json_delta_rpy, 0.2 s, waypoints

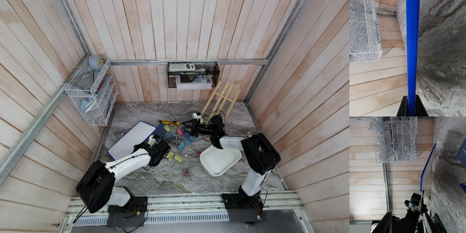R 360 -3 203, 23 97 -1, -3 0 -100, 44. L 266 273 136, 62 65 -44, -23 -38 -89, 6. Camera -121 65 884, 63 -2 -78, -3 -100 0

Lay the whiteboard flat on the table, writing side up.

{"right": {"grip": 0.48}, "left": {"position": {"x": -33.7, "y": 28.4, "z": -4.8}, "rotation": {"roll": 2.8, "pitch": 4.4, "yaw": 14.0}, "grip": 0.00}}
